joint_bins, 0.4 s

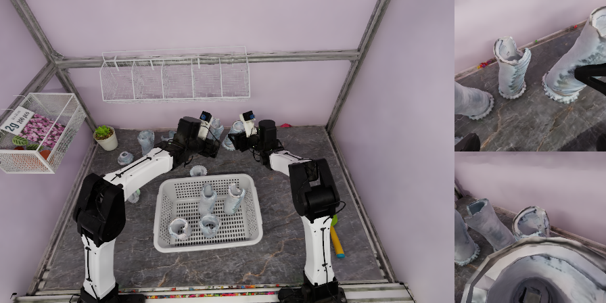R joints 12 125 84 21 -27 3, 578 -101 155, 72 62 -30, 59 -78 -19, 56. L joints -31 118 96 -13 -4 0, 516 11 189, 74 -37 -57, -47 -88 -4, 89. Camera -116 -50 876, 64 -1 -77, -3 -100 -1

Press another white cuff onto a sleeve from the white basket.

129 156 163 116 135 108 44 117 151 161 71 89 96 255
